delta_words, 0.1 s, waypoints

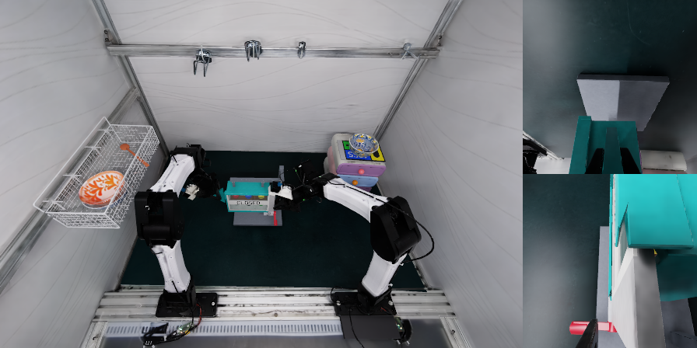R 71 726 448, -74 68 0, -1 0 100, 23. L -166 721 485, 41 91 -2, 0 3 100, 10. Camera 865, 1 76 64, 100 -1 0

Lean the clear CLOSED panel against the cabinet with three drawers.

R left 10 away 2 tipaway 0 open 1 L right 0 tipright 1 close 10
